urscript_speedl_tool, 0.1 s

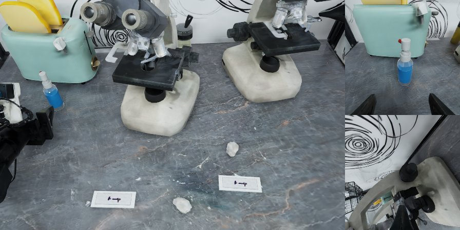R 389 352 660, -63 48 61, 36 88 -32, 0. L -341 477 440, 4 23 97, 100 -1 -4, 72. Camera 553, -1 75 66, 100 2 0

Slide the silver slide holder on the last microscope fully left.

speedl(in_tool([0.003, 0.001, -0.002, 0.00, 0.00, 0.00]), a=5) # right
rq_move(255) # right
speedl(in_tool([0.000, 0.000, 0.000, 0.00, 0.00, 0.00]), a=5) # left
rq_move(61) # left
